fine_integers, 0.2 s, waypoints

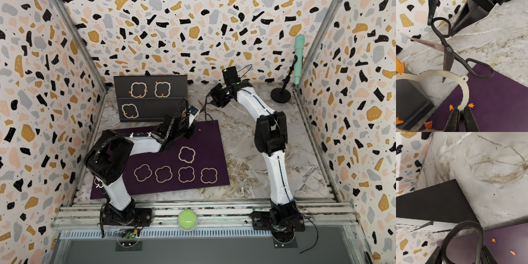R 541 -33 142, 39 58 -71, -46 -55 -70, 39. L 404 46 130, 73 -50 -46, -63 -75 -18, 5. Camera -199 -11 928, 56 4 -82, 3 -100 -2
54136,-3261,14198,-22452,7832,-2506,3879,40427,4607,13024,23163,-9914,15054,519

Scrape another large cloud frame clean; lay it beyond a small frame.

54127,-3262,14201,-22442,7847,-2484,0,40275,3351,13746,22437,-10532,15106,0
